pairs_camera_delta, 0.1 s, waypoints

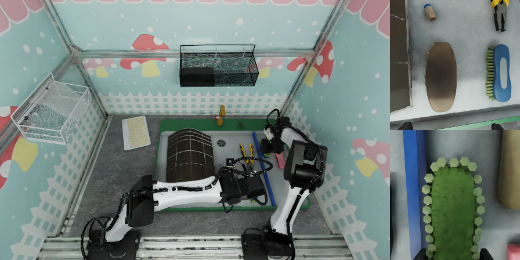R 384 109 998, -4 40 92, 100 0 5, 44. L 151 236 755, 18 18 97, 98 -5 -18, 64. Camera 878, 2 -64 -77

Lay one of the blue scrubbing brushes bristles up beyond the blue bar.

R: position x=+10 y=+8 z=+7 rotation rx=-1.5 ry=+1.1 rz=-0.5 grip=-11 | L: position x=-8 y=+8 z=+8 rotation rx=+1.0 ry=-3.3 rz=+2.9 grip=-1
